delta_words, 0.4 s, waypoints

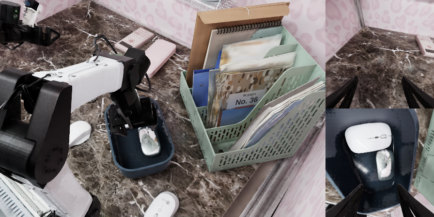R -59 607 454, 16 98 10, 98 -17 13, 68. L -433 616 919, 42 48 77, 89 -7 -44, 89. Camera 691, 1 75 66, 100 -1 0

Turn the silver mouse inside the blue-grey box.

R right 21 up 2 near 2 tipaway 2 ccw 7 tipright 2 close 1 L right 0 tipaway 0
